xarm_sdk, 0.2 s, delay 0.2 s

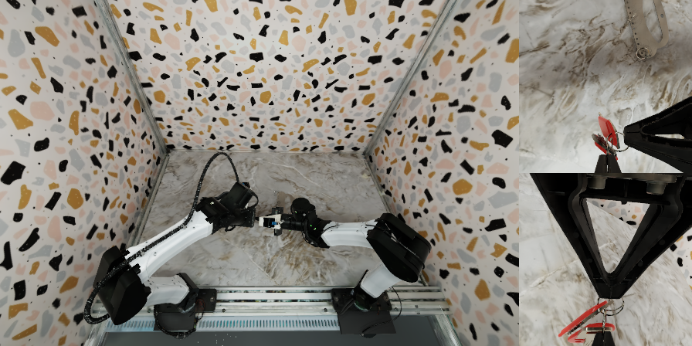R 247 59 144, 25 93 -28, 84 -7 54, 2. L 241 96 167, 42 -34 -84, -25 -94 25, 2. Camera -144 77 874, 64 -3 -76, -1 -100 3
right.set_servo_cartesian([246.6, 58.7, 143.6, 117.3, -52.6, 142.3])
right.set_gripper_position(14)
left.set_servo_cartesian([240.6, 95.8, 167.4, 163.5, -28.4, -6.8])
left.set_gripper_position(15)

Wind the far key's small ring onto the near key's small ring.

right.set_servo_cartesian([241.5, 59.6, 149.1, 124.7, -60.2, 134.4])
right.set_gripper_position(0)
left.set_servo_cartesian([237.5, 96.6, 164.6, 161.6, -37.9, -3.0])
left.set_gripper_position(0)
